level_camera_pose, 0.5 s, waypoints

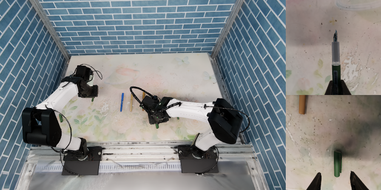R 60 832 358, -5 97 23, 99 2 16, 41. L -311 776 497, 1 93 36, 100 -1 -1, 10. Camera 898, -2 85 53, 100 2 0
R515708339495597523599502516041 L422694374501593536600499499010

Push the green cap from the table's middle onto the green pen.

R516709339497597524599499514042 L422692376500592540600500501000
